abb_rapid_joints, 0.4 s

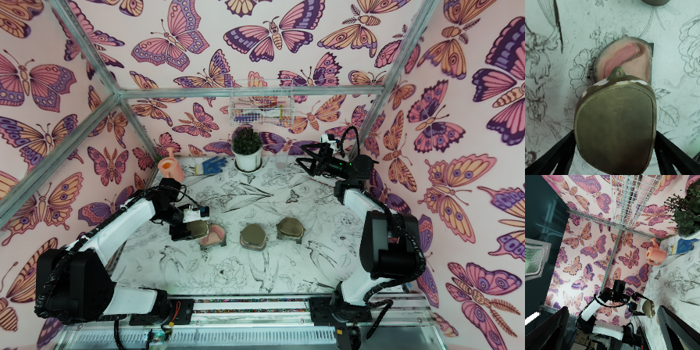R joints -6 99 63 64 -72 100, 420 -187 338, 37 92 14, 30 2 -95, 95. L joints -6 86 62 -61 13 72, 264 237 99, 6 -25 -97, -98 -21 -1, 83. Camera -49 -48 798, 64 0 -77, -1 -100 -1
T_ROB_R: MoveAbsJ [-5.6,99.3,62.6,64.2,-72.2,100.4], vmax, fine, tool0;
T_ROB_R: g_MoveTo 95.4;
T_ROB_L: MoveAbsJ [-5.6,85.9,61.7,-60.9,13.0,72.3], vmax, fine, tool0;
T_ROB_L: g_MoveTo 83.2;

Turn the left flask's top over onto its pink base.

T_ROB_R: MoveAbsJ [-5.9,99.1,61.6,61.5,-72.4,100.7], vmax, fine, tool0;
T_ROB_L: MoveAbsJ [-5.9,84.9,61.3,-62.1,13.4,71.9], vmax, fine, tool0;
T_ROB_L: g_MoveTo 60.3;
